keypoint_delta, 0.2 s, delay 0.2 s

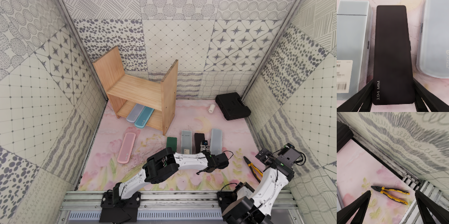R 547 746 276, 50 76 42, 64 0 -77, 92. L 213 873 344, 5 82 58, 100 -1 -7, 69. Camera 898, 0 78 63, 100 -1 0

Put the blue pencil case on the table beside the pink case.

R500500500500500500500500500 L498496499516499499484500501
